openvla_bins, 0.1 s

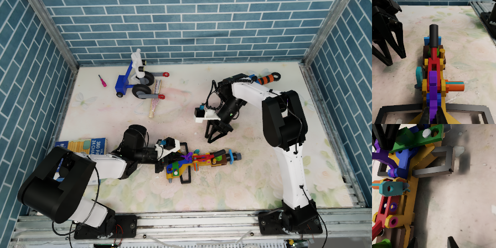R 88 54 879, -53 79 32, -23 -49 84, 30. L -18 118 813, 93 10 36, 11 85 -51, 8. Camera 833, -1 -51 -86

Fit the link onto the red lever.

136 122 133 131 135 133 93 129 127 127 127 119 133 0
